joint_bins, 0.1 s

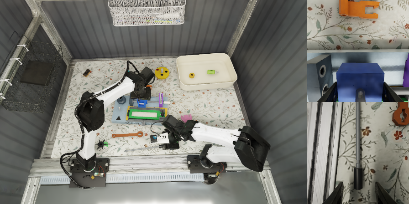R joints 54 66 28 -30 -17 -38, 92 -87 40, -4 47 -88, 99 10 1, 49. L joints -40 120 102 -59 -8 -34, 362 25 90, 25 -4 -97, -10 -99 1, 60. Camera -182 -48 959, 50 1 -86, -3 -100 -3

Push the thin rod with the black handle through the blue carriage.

129 130 127 132 128 129 137 128 128 128 128 128 128 160
